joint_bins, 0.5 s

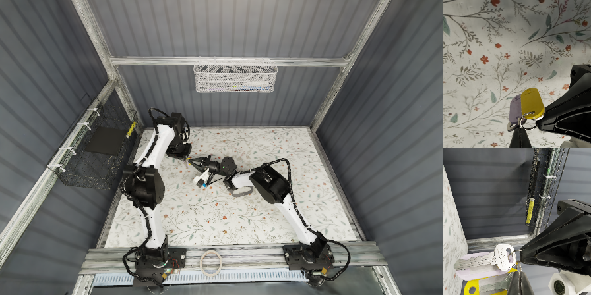R joints 44 146 88 72 -35 -85, 385 197 147, 19 96 21, -9 -20 98, 1. L joints -9 114 112 -84 6 2, 386 229 168, 5 -11 -99, -19 -98 10, 2. Camera -119 67 876, 63 -2 -78, -3 -100 1

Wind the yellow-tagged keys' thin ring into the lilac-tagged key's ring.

128 108 121 86 128 136 0 128 128 128 128 128 128 0
